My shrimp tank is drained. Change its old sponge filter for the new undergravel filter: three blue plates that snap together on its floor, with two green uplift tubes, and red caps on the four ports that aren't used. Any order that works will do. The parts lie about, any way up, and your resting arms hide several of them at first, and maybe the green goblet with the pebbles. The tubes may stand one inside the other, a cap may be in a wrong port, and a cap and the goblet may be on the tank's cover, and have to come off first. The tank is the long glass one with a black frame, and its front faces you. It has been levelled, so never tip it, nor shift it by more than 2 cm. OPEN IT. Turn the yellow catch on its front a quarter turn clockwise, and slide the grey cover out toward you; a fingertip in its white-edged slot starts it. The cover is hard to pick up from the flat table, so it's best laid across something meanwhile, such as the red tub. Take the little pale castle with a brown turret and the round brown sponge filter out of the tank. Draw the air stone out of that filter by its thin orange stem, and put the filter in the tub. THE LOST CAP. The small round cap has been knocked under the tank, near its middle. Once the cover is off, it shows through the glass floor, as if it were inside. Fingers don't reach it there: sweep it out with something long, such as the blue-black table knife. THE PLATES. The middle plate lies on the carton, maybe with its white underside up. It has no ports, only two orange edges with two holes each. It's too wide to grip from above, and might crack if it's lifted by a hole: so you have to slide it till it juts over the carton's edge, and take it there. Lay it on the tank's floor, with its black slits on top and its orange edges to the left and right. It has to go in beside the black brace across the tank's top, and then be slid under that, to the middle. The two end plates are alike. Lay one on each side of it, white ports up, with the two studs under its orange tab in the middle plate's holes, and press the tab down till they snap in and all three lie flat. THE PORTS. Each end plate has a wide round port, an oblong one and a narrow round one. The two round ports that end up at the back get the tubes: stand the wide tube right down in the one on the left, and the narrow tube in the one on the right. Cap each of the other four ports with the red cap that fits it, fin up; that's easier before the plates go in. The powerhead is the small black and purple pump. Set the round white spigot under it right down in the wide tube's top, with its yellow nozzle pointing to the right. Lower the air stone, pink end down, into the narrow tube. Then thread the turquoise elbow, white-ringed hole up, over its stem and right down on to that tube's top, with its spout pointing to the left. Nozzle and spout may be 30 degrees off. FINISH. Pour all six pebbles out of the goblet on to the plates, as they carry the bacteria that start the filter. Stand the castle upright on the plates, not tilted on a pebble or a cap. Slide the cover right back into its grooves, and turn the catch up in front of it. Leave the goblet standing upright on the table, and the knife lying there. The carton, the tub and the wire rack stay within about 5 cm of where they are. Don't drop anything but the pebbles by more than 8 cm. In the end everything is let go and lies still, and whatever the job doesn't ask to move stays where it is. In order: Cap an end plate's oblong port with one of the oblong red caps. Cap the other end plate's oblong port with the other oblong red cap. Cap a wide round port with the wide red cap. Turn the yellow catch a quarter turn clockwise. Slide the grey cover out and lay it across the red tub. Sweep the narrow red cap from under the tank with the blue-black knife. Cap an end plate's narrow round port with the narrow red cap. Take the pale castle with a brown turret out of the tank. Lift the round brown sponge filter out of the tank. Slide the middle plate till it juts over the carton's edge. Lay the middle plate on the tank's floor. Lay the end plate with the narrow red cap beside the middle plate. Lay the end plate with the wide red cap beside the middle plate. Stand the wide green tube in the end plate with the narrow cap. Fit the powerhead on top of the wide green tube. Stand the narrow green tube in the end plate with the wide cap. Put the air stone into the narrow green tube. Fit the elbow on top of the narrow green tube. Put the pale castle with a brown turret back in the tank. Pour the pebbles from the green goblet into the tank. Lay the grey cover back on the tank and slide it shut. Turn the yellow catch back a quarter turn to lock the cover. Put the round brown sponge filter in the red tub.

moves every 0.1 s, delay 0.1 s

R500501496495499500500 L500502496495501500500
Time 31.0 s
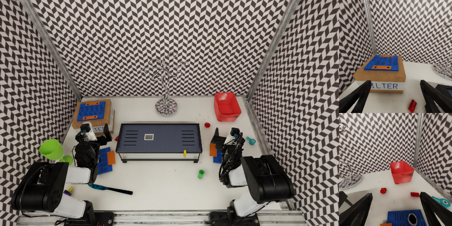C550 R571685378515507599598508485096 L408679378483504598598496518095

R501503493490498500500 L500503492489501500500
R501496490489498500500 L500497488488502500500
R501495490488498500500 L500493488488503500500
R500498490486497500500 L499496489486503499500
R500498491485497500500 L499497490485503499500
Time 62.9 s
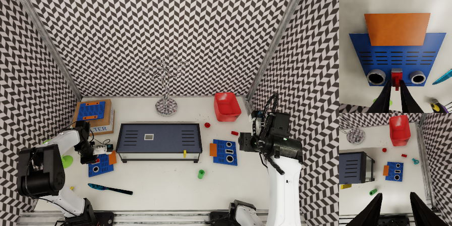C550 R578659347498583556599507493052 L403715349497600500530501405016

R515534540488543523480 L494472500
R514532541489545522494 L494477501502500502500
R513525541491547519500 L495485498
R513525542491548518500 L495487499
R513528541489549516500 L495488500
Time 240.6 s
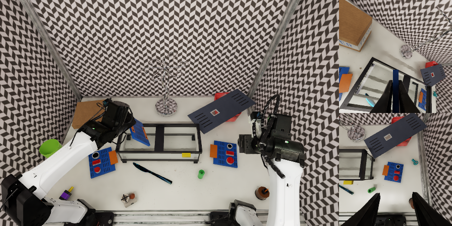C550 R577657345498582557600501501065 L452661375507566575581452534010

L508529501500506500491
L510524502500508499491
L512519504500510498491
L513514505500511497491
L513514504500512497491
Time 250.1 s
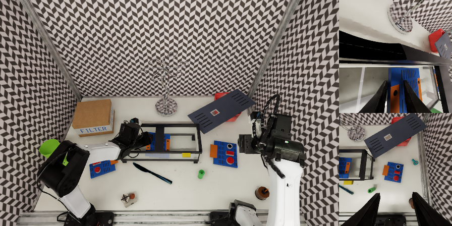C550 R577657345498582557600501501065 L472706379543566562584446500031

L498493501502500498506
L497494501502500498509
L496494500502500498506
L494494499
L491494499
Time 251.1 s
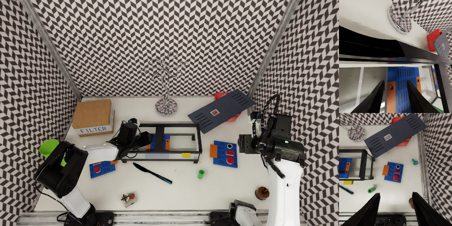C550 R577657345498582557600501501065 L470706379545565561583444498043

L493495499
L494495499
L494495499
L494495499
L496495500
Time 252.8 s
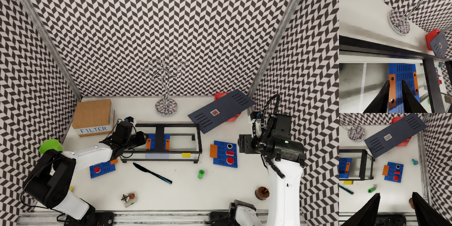C550 R577657345498582557600501501065 L467698376544566561585448495011

L497502486501534530500
L497505483501541531500
L497505483501545531500
L498507482500548529500
L498512479499550528500
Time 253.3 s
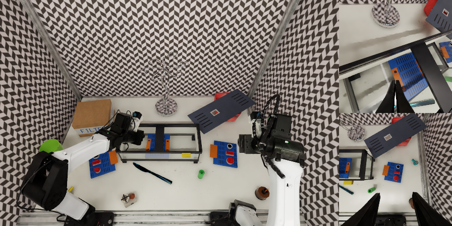C550 R577657345498582557600501501065 L465693374542577547587479456000

L498514477498552525500
L497512476498554521500
L498509477498555517500
L498508477498556514500
L500509480498552509500
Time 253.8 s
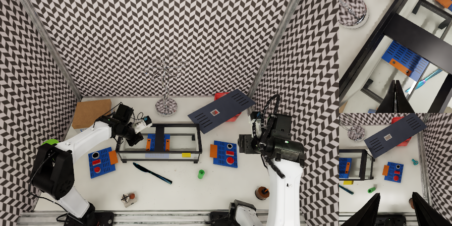C550 R577657345498582557600501501065 L465694370540589524549502413000

L501511482497547506500
L502522486497535503500
L503532490497524501500
L503539490495514500500
L503544490494507499500
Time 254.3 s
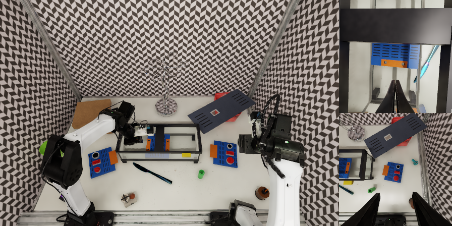C550 R577657345498582557600501501065 L464698367539592508505506400000

L503533493494503499500
L504520496496501498500
L505509500497501497500
L505507498497501497500
L504508496495501498500
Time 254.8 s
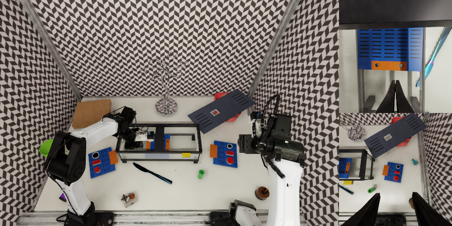C550 R577657345498582557600501501065 L464706366539592505501505400000

L504508495495500498500
L503508495495500499500
L503505496496500499500
L502502497
hold
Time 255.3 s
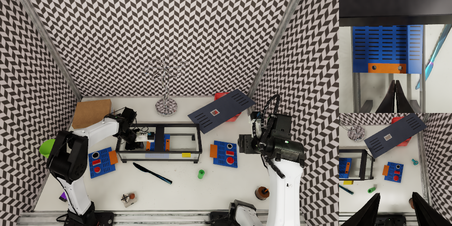C550 R577657345498582557600501501065 L465708365540592502500502400000

hold
hold
L500502501
L501505502
L501506503501500500500
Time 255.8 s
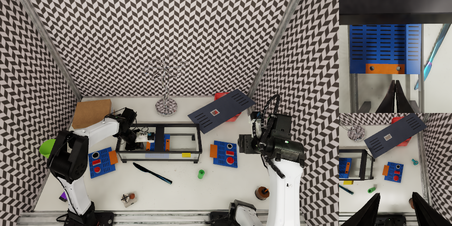C550 R577657345498582557600501501065 L465709365540591500500500400000

L501507503
L501508502
L500509501
L500508500
L500506500
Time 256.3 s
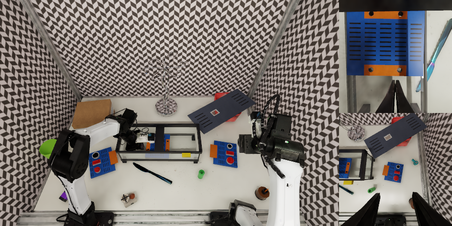C550 R577657345498582557600501501065 L465710365541591500500500400000

L499506500
L499506499
L499506499
L499506499
L500500500500500500500
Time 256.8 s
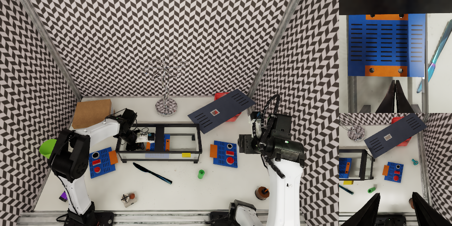C550 R577657345498582557600501501065 L465710365542591501500501400000

L500500500
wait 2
L503500500
L506500500
L507500500500499501500
L510500500
L512500500
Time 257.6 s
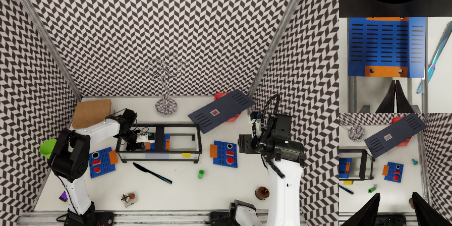C550 R577657345498582557600501501065 L466710365542591501501500400000

L512500501
L509500502501500502500
L507500502
L505500502
L503500503
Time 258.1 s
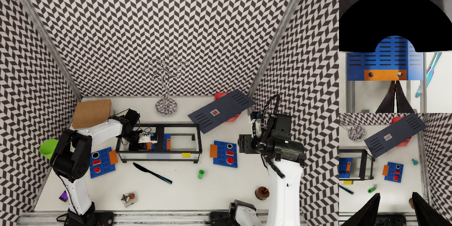C550 R577657345498582557600501501065 L469710365542591500501500400000

L503500503
L503500503
L503500502
L501500502
hold
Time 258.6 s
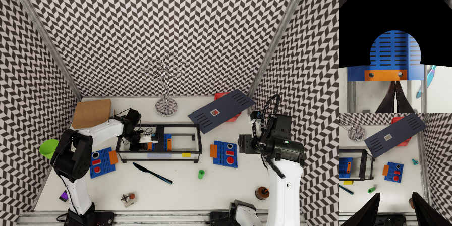C550 R577657345498582557600501501065 L470710365541591501501501400000

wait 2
L495493499499500501500
L490486496498500501500
L487468494497500502500
L486451493497501501500
L477431494
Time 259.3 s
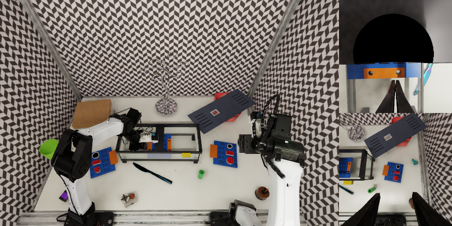C550 R577657345498582557600501501065 L469708364539592498501498400000

L465418493501501500500
L442426492501499502530
L426441489500497504530
L414464485498495506520
L410477484498494508500
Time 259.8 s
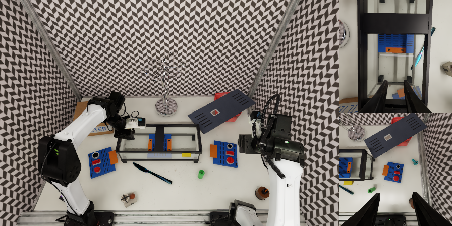C550 R577657345498582557600501501065 L452684369538593504506502400030

L414495479499492510500
L419507476501490511500
L431529467501488513500
L440543466501487514500
L449550468502487514500
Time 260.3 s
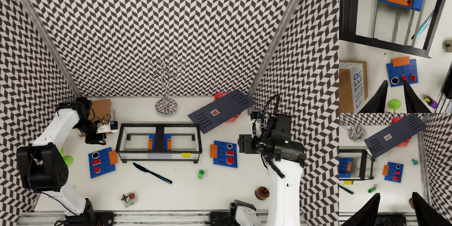C550 R577657345498582557600501501065 L420690360525597504524498403030

L453549473504487514500
L468541483504490510500
L481533492504494506500
L491516502505497504500
L495507503505498502500
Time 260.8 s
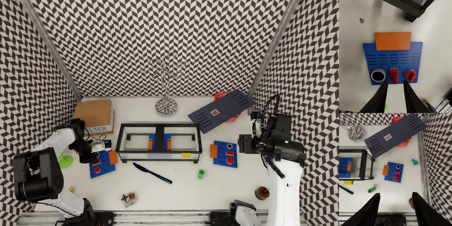C550 R577657345498582557600501501065 L407710349512599503536498407030

L497502501503499501500
L498500497
L498500494
L499500493
L500499494
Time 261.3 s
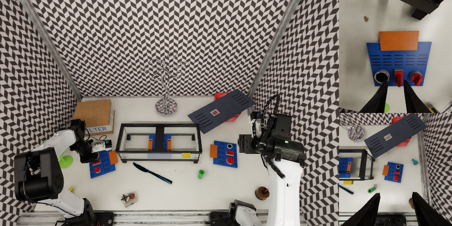C550 R577657345498582557600501501065 L407711351511599506536502407030

L499497497
L499496498
L499496498
L500498498
hold
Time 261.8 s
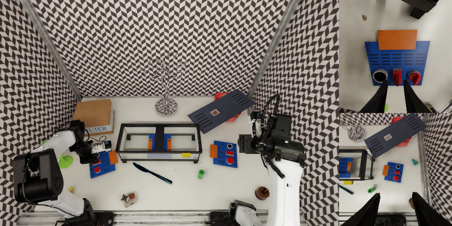C550 R577657345498582557600501501065 L407711350511599507537502407030

hold
hold
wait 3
L501503500
L502506501
L502506501
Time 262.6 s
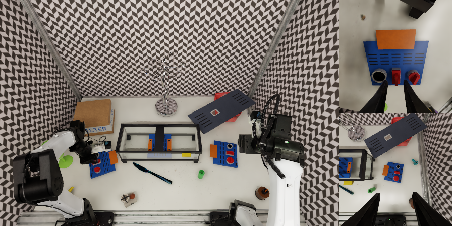C550 R577657345498582557600501501065 L407711349511599506537501407030

L502507503501499500500
L502508503
L502507504
L502508505
L501509506
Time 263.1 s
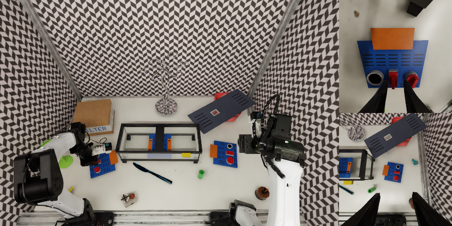C550 R577657345498582557600501501065 L407713348511599505537501407030

L501510505
L501511504
L501512505
L501512504
L501512505
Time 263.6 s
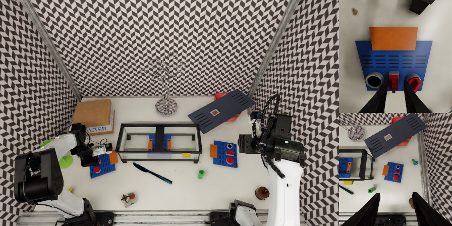C550 R577657345498582557600501501065 L407715348511599506538501407030

L501513504
L501511505
L501512504
L501512504
L501512503
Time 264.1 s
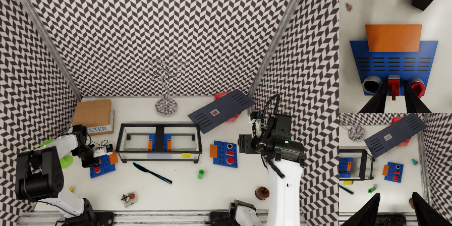C550 R577657345498582557600501501065 L407718348511599506538502407030

L501509503
L500500500
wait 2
L501500502
L501500502501501500470
L501500502501500500470
L501501501500500500482
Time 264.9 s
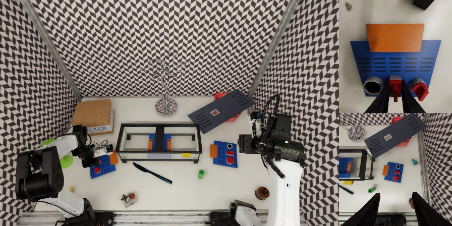C550 R577657345498582557600501501065 L407718349511599507538502407019

L500501501500500500482
L500501501500500500482
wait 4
L500485497499500500490
L501470494498501500490
L501451491501504500490
L499436491506507501490
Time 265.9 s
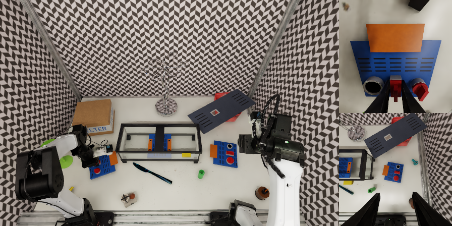C550 R577657345498582557600501501065 L407716347511599504538499407019

L498431486511510502490
L498433480512513502490
L502437478512513502490
L507437481512513501490
L519439492512512500490
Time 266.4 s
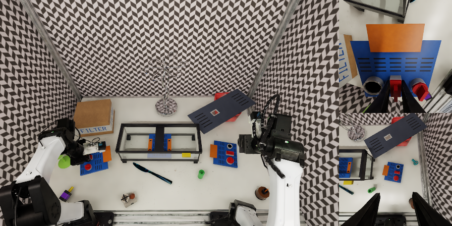C550 R577657345498582557600501501065 L406692343508598517527515405019

L528441499511509500490
L539449509509506499490
L546456514508503498490
L542463516506499498490
L536468517505496498490
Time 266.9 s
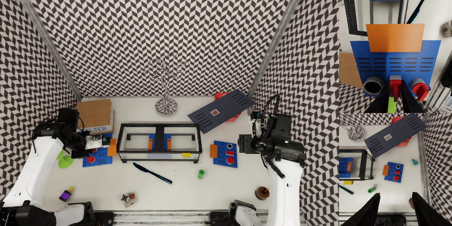C550 R577657345498582557600501501065 L420673345511595528514526405019

L527474516504494499490
L527473516505494499490
L529471517505495499490
L528472517506496499490
L529471518506497499490
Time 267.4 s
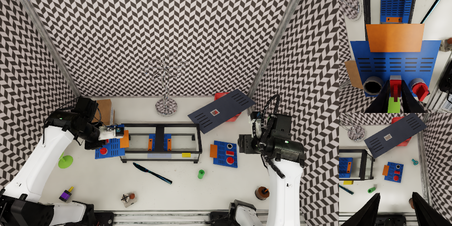C550 R577657345498582557600501501065 L433664351512595529514528405019

L529471517506497499490
L528472517506497499490
L529471518507497498490
L529471518507497498490
L529471518507498498490
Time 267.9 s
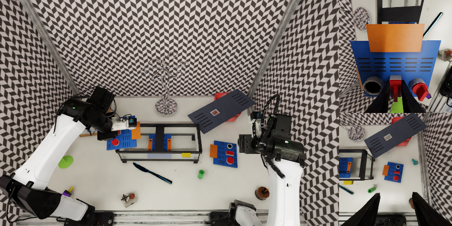C550 R577657345498582557600501501065 L446657357512594532513530406019

L531477522508499498490
L531483526509501499490
L527487525509501499490
L517502526511503500490
L508513526512504500490
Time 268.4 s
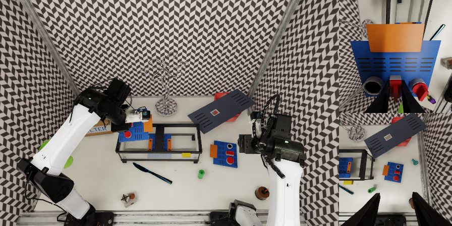C550 R577657345498582557600501501065 L458654363513593534510533406019

L503515525512504500490
L499515524513505500490
L497508524515505499490
L494507523515505499490
L496499521514504498490
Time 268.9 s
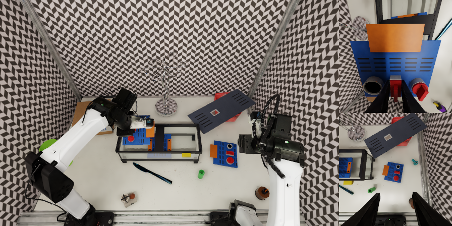C550 R577657345498582557600501501065 L458670367510594533503533406020

L499494518514503497490
L500492515513502497490
L499491512511501497490
L499490512510501498490
L498489512510500498490
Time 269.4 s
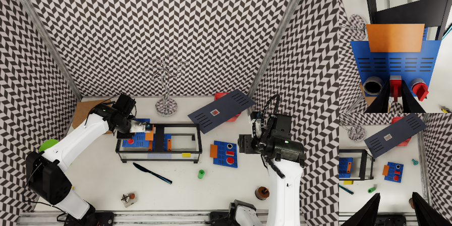C550 R577657345498582557600501501065 L456676368510593535500535406020

L498489511510500498490
L498490510509500498490
L498489510509500498490
L498486511509500498490
L499484510509500497490
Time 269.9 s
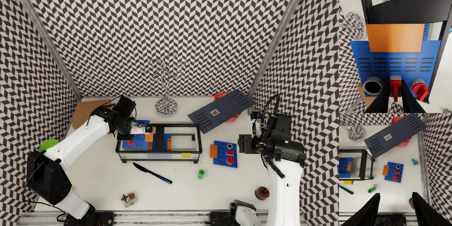C550 R577657345498582557600501501065 L456680369510593535499535406020

L499482510509500497490
L500482510509500497490
L500482509509500497490
L500482509509500497490
L500484508508500498490
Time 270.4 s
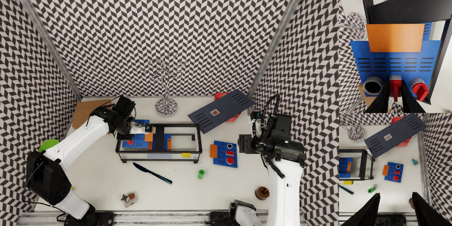C550 R577657345498582557600501501065 L455679369511592537499537407020

L500489506505500499490
L500496504
L500500502
hold
hold
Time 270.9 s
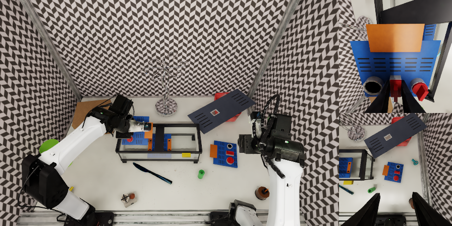C550 R577657345498582557600501501065 L455676371512590542499542409020

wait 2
L501508502500500499490
L502515504
L502524501
L501529498
L502530494
L502527492
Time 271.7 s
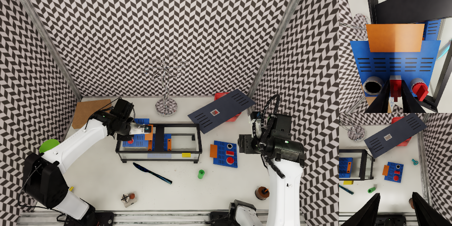C550 R577657345498582557600501501065 L455682371511590542500542409020

L503525493499500498490
L503522494
L504519497497500498490
L504520497494500498490
L504518497491500498490
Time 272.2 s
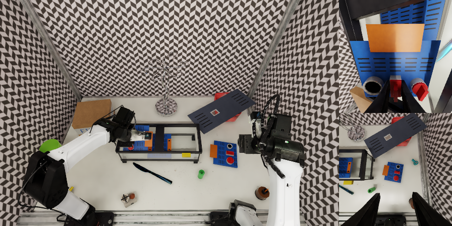C550 R577657345498582557600501501065 L454692369511591540499540408020

L504520496488500498490
L503516497487500498490
L503510497487500498490
L503508495486500499490
L503510494486501499490
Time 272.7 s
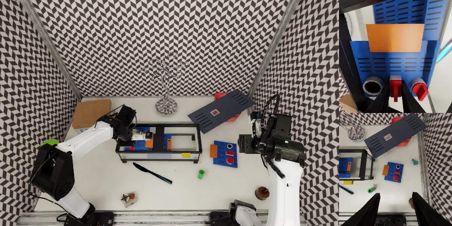C550 R577657345498582557600501501065 L455696370511595531500531405020

L502511494486501499490
L502512495486501499490
L502511495486501499490
L502510496486501499490
L501511496486501499490
